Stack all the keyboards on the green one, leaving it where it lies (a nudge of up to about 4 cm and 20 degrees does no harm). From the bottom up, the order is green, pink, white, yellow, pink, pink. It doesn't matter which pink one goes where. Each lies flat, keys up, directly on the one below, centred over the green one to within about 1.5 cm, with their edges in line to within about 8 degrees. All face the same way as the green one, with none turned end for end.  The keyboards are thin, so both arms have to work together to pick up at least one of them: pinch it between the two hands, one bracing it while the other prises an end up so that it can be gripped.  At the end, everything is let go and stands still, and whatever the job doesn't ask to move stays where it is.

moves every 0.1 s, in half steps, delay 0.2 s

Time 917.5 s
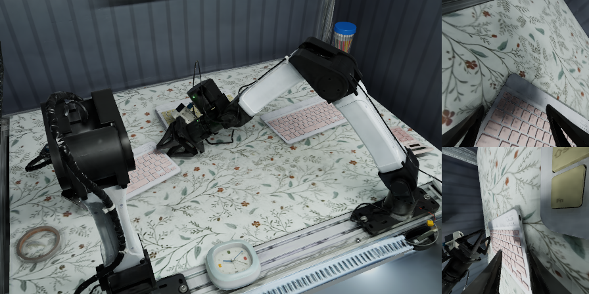C540 R463672448415552494551584517034 L418671420458578547537468587090

R440380439498472551500 L520498516505508491500
R441384435502470546500 L520498516507508492500
R448394440502474539500 L519498513507508494500
R454406453504480534500 L510498508504506495500
R465422479506488530472
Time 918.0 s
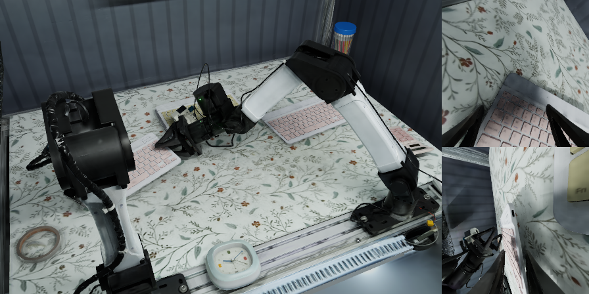C540 R460667442410540484538592513029 L421671422462578550539464585091

R471438498507496526472 L493502495
R475450499508498520488 L487502489
R491496501499506502495 L478502479
R491486501499506502495 L468482471
R491478501499506502495 L460460464
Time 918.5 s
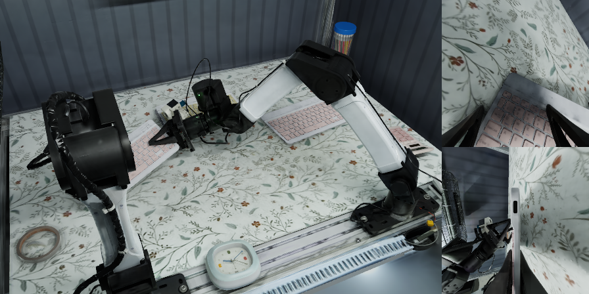C540 R457659441407530480526595518006 L421670422466578552539461584091

R524466526 L438440449495496509500
R560454557501506503495 L414424440497494514500
R583414574503506503495 L414434455497492520500
R590372585505506504495 L433454468494494521500
R582364601510510508495 L456476479492496522500
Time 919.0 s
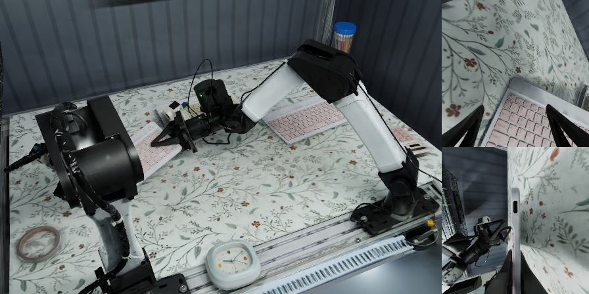C540 R465658444408532478530594513006 L415663416472580554537457583091

R574366600511508515495 L458480482492494522500
R576402605510510514495 L452476484495492524500
R579434615507510511495 L448474485495490524500
R581446620509512510495 L453474489498488523500
R580442622510512512495 L457478488499488521500
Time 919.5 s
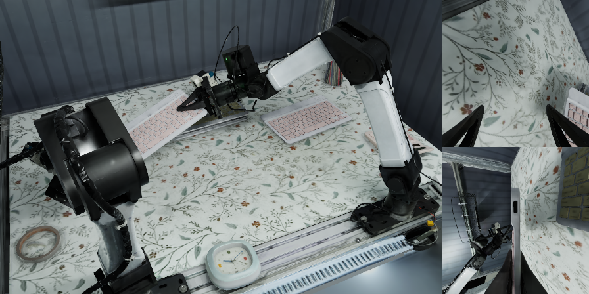C540 R478646463406531485530595510006 L416663415474581553540459582091

R576440622514510514495 L496486505497506514483
R576444622514510514495 L533492521497524507483
R577460620513508511495 L565496537499540502475
R577484619509510510495 L588500546499548497483
R566506597506508507495 L595504544498552493475
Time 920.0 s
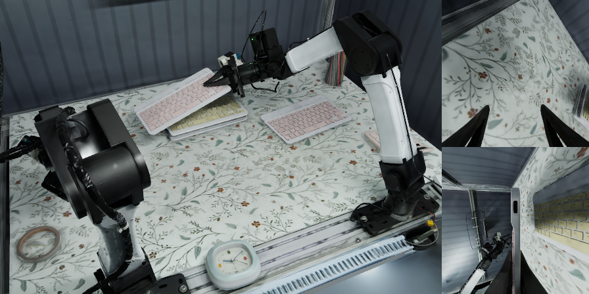C540 R494641487404527495526596508006 L416660417472579555548462579067

R552514577507506505495 L596506545497554490483
R530500545509502505495 L568510530496538492491
R512482526511498506495 L542516514496522492500
R501470513512496507495 L522520500494510493500
R501468513512498507495 L514518497493504495500
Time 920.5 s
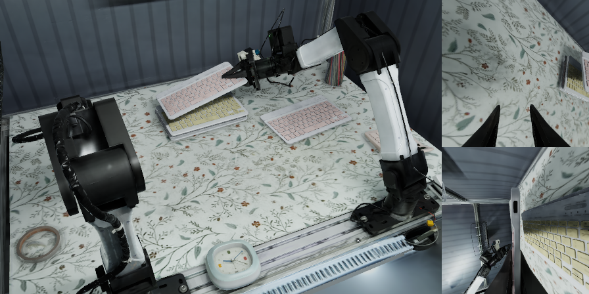C540 R505647500404527500527596503006 L431659425490578562568460562041

R503472514513500505495 L512518496493502495500
R503476514511500504495 L510518495495502496500
R503476514511500504495 L508516496
R502478511509500503495 L505510498
R500486504506500502495 L505508498
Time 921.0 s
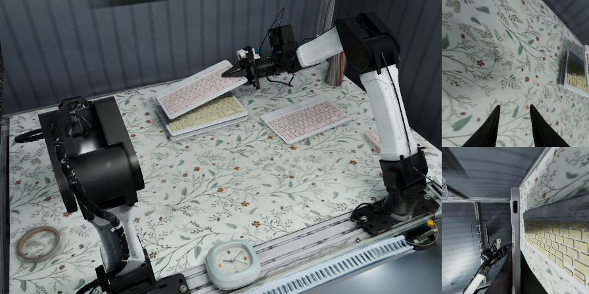C540 R504644501403525499525597507006 L431660425492579561568460561041

R503492503 L503506497
R501494503 L503504497
R503494503 L501504496
R501494503 L501504498
R501494503 L501504496
R501494503 L501504498
R502496501 L501504498
R502496501
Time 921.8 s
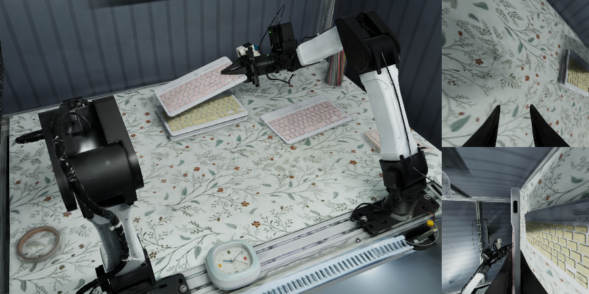C540 R504643501403524499524597508006 L432661425493580560568460561041

R500496500
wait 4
R500516489503496503495
R500536478505494504495
R500556478503494503495
R499572480
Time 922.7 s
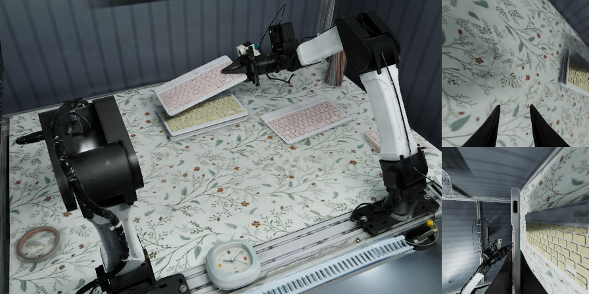C540 R504644501403522499522597511006 L432661425493580560568460561041

R497572490
R498574493
R501570492494498498495
R502562490494498498495
R500552489494498498495
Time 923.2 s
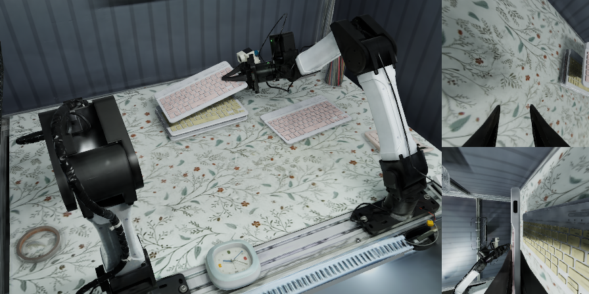C540 R504649500402521499520597514006 L432661425493580560568460561041

R500548489493498495495
R500546489491498495495
R502546490491498495495
R500548489493498489514 L520482510
R500552489496498483513 L540464519498502499500
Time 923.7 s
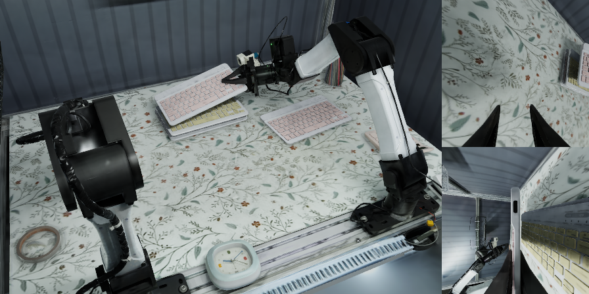C540 R504650500402520499519597515006 L432661425493580560568460561041

R502554490500500472522 L575454534498504499500
R502556494506502462512 L591444549502502501500
R501560496510504455512 L601448555504500501500
R502562494514502450506 L602458553
R517562496515502448500 L599470554499492502500
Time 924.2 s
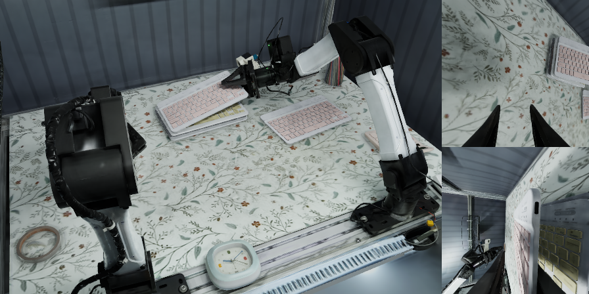C540 R504656500406533500532592521034 L453655433501579561574458553041

R530558500513502447500 L597480555497490501500
R558550511510502457500 L596486557497490501500
R580540521505502463500 L593484558499490502500
R588526522503502469500 L597486560501492503500
R592514528502504473500 L597488560501492503500
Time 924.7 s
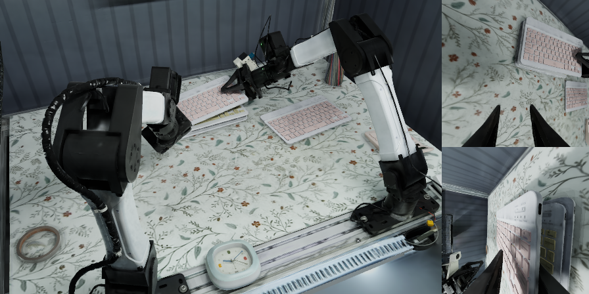C540 R508662501414551502549582530035 L476654444504580560575458551041

R603496515509504469493 L600492559500494504500
R614482498516502463493 L600494559500494504500
R633480488522502459489 L600496559500494504500
R646490480523504455493 L598500558500494504500
R653516478519504454489 L598506558499494504500
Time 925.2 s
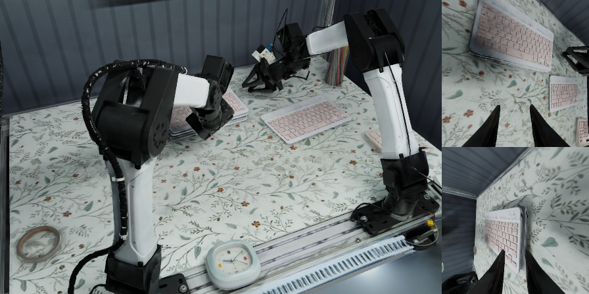C540 R529656509422561514561569539024 L504654457507580560577457547041

R655536475517506453492 L599510556498496506500
R654544476516504452490 L599518554498496506500
R652542476518504451494 L598524552498498506500
R649536479520504452489 L593536550498498506500
R649536479519502454493 L589548548497498507500
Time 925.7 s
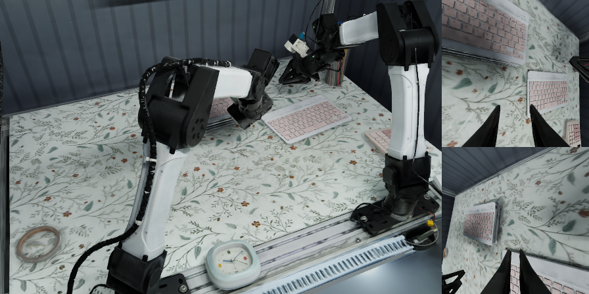C540 R558656510438572530576546546004 L530658470511579561578456544041

R646540482521502455500 L560558535497498507500
R646542486523502455500 L535562521495498509500
R640554484523502455500 L502554505495496509500
R635560486525502456500 L493538508499494508500
R604566490521502461500 L486524508502494505500
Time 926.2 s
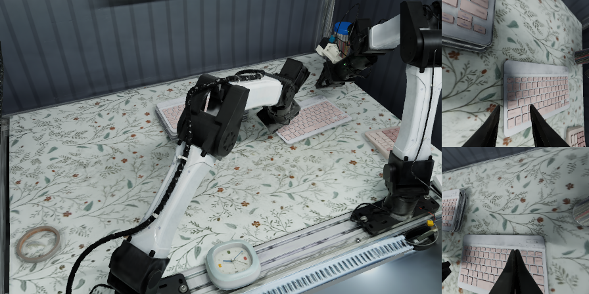C540 R583661509454577544585522548000 L543670475512580558580457543041

R576568492517500466500 L486522508502494505500
R541558494511500476500 L486520508502494505500
R522556493504500484500 L485518505500496506500
R513558488495502490500 L485516505500496506500
R509566482490502492500 L486514503500496506500
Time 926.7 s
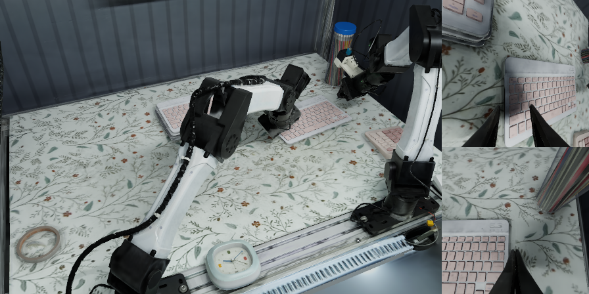C540 R596668510466575557587501550000 L544672475512580559579457543041

R507564477486502493500 L486514503500494506500
R506556472483504494500 L484514503500494506500
R506548472482504496500 L486512503500496506500
R507546470482504496500 L489506502
R507548470482504496500 L493502502
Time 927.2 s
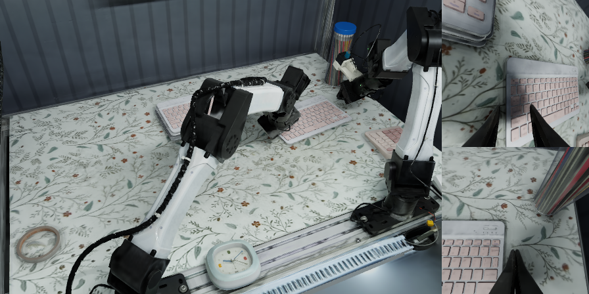C540 R597670511467574559586498550000 L543673476510580559580458544041

R505548470482504496500 L493502502
R504544472482504496500 L496502500
R504530478486502497500 L496502500
R503516486492502499500 L496502499
R502508490 L496502499
